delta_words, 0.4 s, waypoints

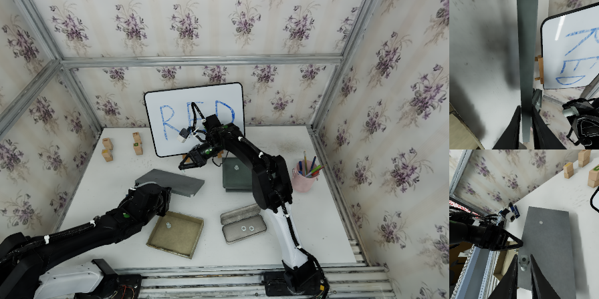R -155 682 506, -86 42 -30, 0 59 81, 15. L -208 752 437, 22 56 80, 14 -83 54, 13. Camera 863, 0 76 65, 100 0 0

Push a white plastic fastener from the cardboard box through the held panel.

R left 1 up 6 away 12 tipaway 4 ccw 3 tipleft 6 close 15 L left 4 up 6 away 3 ccw 2 close 13
